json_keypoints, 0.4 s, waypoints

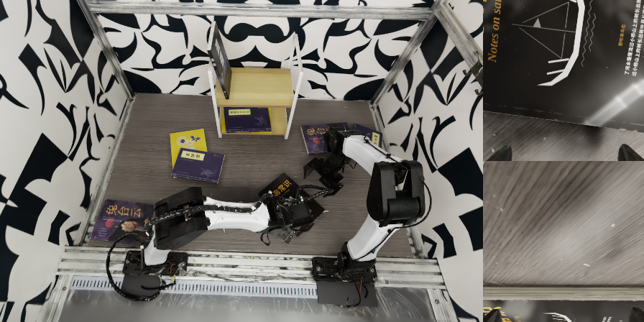R 281 -238 50, -16 21 -97, -74 -68 -2, 89. L 142 -99 37, 30 -21 -93, -63 -77 -2, 77. Camera -125 38 904, 50 0 -86, 3 -100 2
{"right": {"points": [300.3, -262.9, 165.8, 321.3, -201.3, 51.2, 240.8, -275.1, 48.8]}, "left": {"points": [107.0, -73.8, 149.0, 111.7, -136.9, 36.1, 173.2, -61.9, 38.4]}}

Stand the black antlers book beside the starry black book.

{"right": {"points": [296.8, -261.9, 156.3, 312.4, -199.0, 41.3, 231.8, -274.0, 42.0]}, "left": {"points": [105.7, -68.3, 145.0, 109.8, -128.3, 30.4, 171.2, -53.4, 34.4]}}
